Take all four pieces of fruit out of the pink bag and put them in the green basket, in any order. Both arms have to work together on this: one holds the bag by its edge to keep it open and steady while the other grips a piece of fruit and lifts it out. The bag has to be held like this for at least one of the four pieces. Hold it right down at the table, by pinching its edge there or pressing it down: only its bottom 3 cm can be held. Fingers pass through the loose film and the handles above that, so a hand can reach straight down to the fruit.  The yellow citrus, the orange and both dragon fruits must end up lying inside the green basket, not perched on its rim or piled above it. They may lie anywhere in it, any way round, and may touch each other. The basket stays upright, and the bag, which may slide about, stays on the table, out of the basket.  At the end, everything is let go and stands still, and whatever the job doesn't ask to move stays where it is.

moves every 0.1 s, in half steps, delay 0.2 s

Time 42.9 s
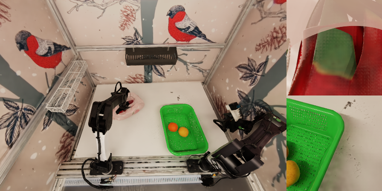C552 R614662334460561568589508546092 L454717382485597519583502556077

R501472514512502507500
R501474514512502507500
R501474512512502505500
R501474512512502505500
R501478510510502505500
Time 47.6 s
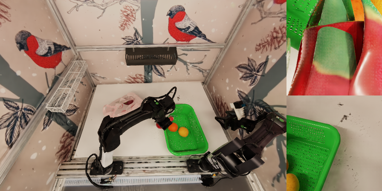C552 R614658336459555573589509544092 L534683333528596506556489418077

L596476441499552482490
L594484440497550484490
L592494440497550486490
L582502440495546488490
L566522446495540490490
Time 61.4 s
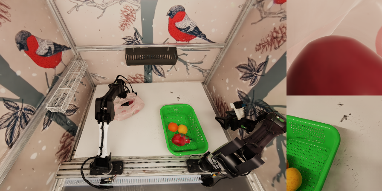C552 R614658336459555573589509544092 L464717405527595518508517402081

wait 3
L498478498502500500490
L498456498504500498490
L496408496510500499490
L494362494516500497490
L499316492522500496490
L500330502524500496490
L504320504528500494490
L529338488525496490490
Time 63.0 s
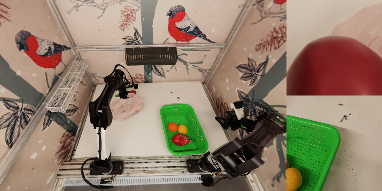C552 R614658336459555573589509544092 L473684400531590530512528405081

L580452480511480483490
L579446482515478483490
L585440484517480481490
L587436486519480479490
L585436490519478479490
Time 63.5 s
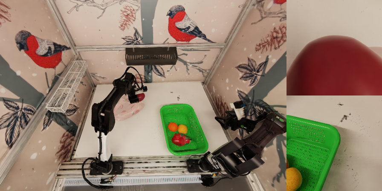C552 R614658336459555573589509544092 L490686390533590528522522405081

L585438488517478479490
L587438488517478479490
L587438488518478477490
L585436488518478477490
L585434488518478477490
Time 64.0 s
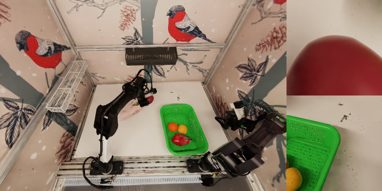C552 R614658336459555573589509544092 L508687384535588531531520407081

L585434490518476475490
L587436488516478475490
L587438488516478475490
L587438490516478475490
L591442492514476475490
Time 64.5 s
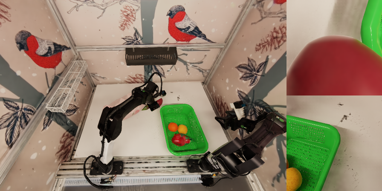C552 R614658336459555573589509544092 L524686377538586535541518411081

L593448492514476475490
L596450497512478475490
L598452499512478475490
L598450499514478473490
L598448499514476473490
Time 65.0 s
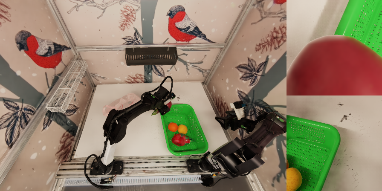C552 R614658336459555573589509544092 L541686369540583538550515415081

L598448497514476473490
L600448497512478473490
L596450497512478473490
L590468496510478475490
L584484496508478478490
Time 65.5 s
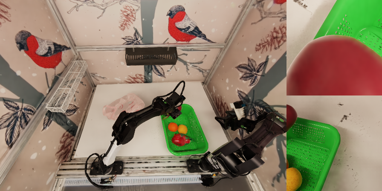C552 R614658336459555573589509544092 L558687363542580543559512420081

L578496497507480482490
L562512504507484486490
L543524509505486490490
L531530514505488492490
L527530520507490492490
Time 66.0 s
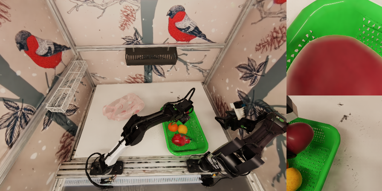C552 R614658336459555573589509544092 L570698358540581543564509424081

L527524520507492492490
L525514520509494493490
L521514516506496494490
L521498516509498493490
L523488516509498491490
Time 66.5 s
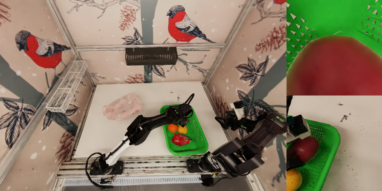C552 R614658336459555573589509544092 L570711359534584542567510426081

L521490514509498493490
L519494513506498494490
L515498513506498494490
L513502511506498496490
L511506509
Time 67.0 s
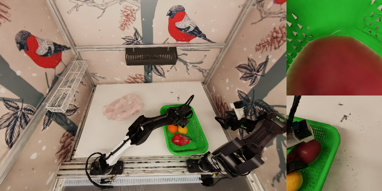C552 R614658336459555573589509544092 L571713360535583543567509427081

L509510509504500500490
L508514507
L506512504
L504510504
L502510502502500502514
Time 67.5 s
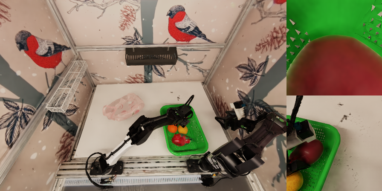C552 R614658336459555573589509544092 L572714360537582544568509427081

L502510502502500504514
L502510502502500504512
L500510502
L498508500
L496504500
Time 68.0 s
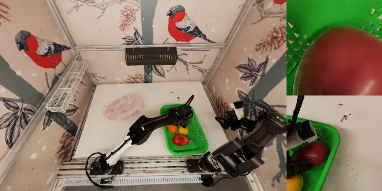C552 R614658336459555573589509544092 L573714361537582544568508427093

L496504500
L496504498
L496504498
L496504498
L498504496
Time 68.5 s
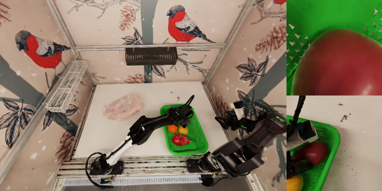C552 R614658336459555573589509544092 L573714361536582544568509428093

L498504496
L498504498
L498504498
L498504498
L498504498
L498504498
L498504498
L498504498
L498480498502500498500
L498456498502500494500
L498408498507500488500
L496360496509500483500
L481318487511500483500
L492326495512498477500
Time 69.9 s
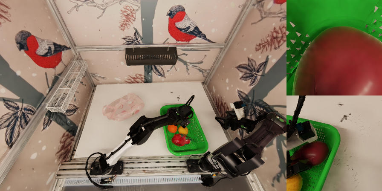C552 R614658336459555573589509544092 L571714360534583544567511427093

L502348506512496475500
L492342505512494475500
L463346487507494482500
L468348492507494480500
L484356499510494477500
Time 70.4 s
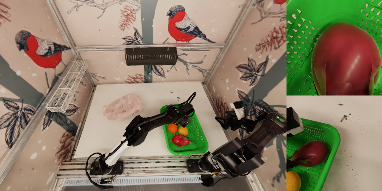C552 R614658336459555573589509544092 L567701356532585542565513425093

L474358492510494479500
L459374481505494486500
L446366472503494488500
L463372483505494482500
L480394497507494480500
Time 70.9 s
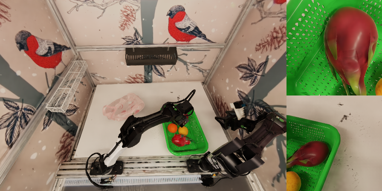C552 R614658336459555573589509544092 L558688351529587541564514425093

L496422506507492480500
L501438510507492480500
L505436512508492478500
L509434513508494476500
L509434513508494476500
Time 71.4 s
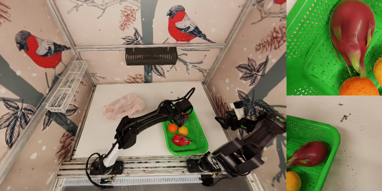C552 R614658336459555573589509544092 L555683348528587540564514425093

L509440513508494478500
L509458511505496484500
L508486507503498492500
L504504504
L502510502
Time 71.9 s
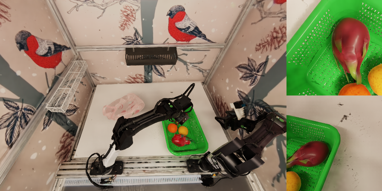C552 R614658336459555573589509544092 L556674349536582544567510427093

L500510502
L498510500
L498510500
L498510500
L500508500
L500508500
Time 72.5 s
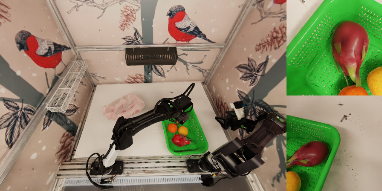C552 R614658336459555573589509544092 L557674350536582545567510427093

L500508500
L500508500
L500508500
L500506500
L500506498
L502506498
L502506498
L502506498
L500506498
L500504498
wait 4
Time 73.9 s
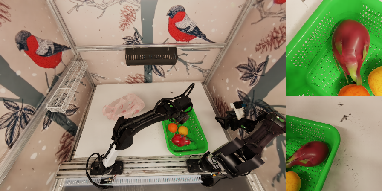C552 R614658336459555573589509544092 L556675350536582544567510427093

hold
hold
hold
hold
hold
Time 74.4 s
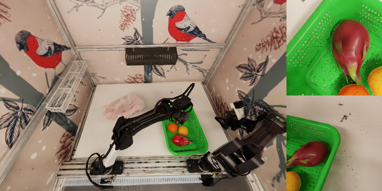C552 R614658336459555573589509544092 L556675350536582544567510427093

done
